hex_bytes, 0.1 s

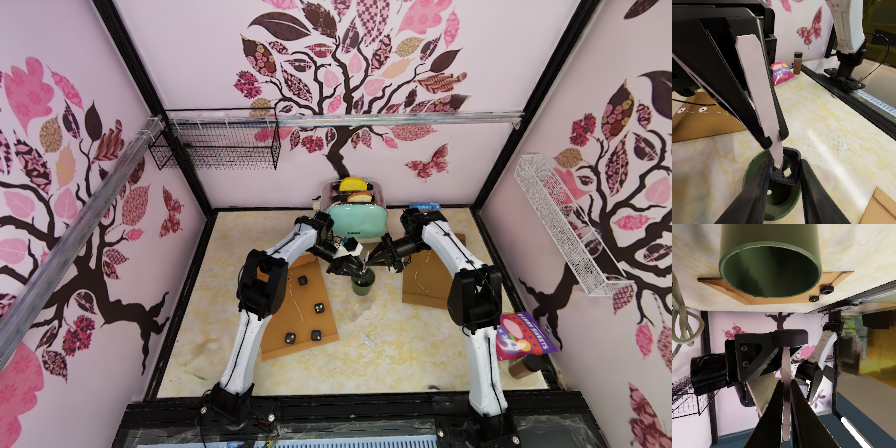R 99 725 473, -91 35 -22, 22 -2 -97, 9. L 71 770 470, 86 36 -36, -39 0 -92, 31. Camera 907, 0 76 65, 100 0 0

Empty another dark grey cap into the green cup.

7F47EF8207F97F67B5FFF7FE7FE7FA800800800C82
